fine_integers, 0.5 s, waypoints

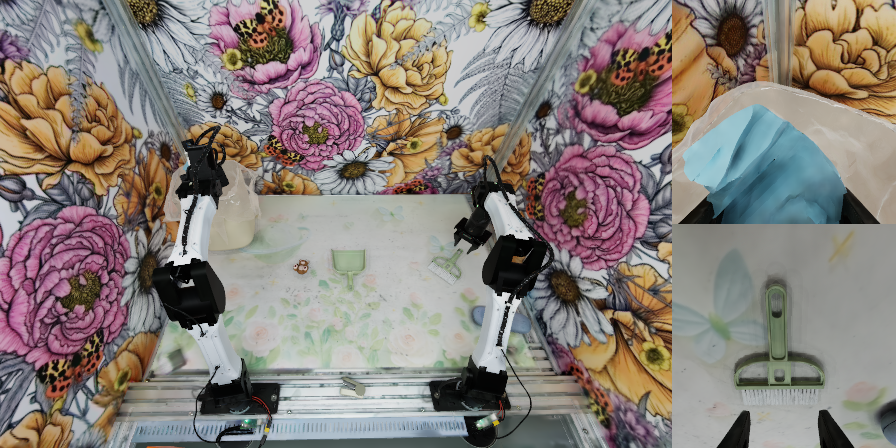R 423 -385 90, -7 7 -100, -71 -70 0, 41. L 544 453 304, 74 47 -48, 53 -85 -1, 71. Camera -125 56 884, 64 -1 -77, -1 -100 0
42344,-38467,8983,-28627,11956,1377,4112,54368,45332,30439,-23815,-6669,-14132,7104

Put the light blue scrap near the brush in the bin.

42337,-38468,8998,-28628,11955,1361,4194,55429,45384,30596,-23677,-6282,-14778,9350
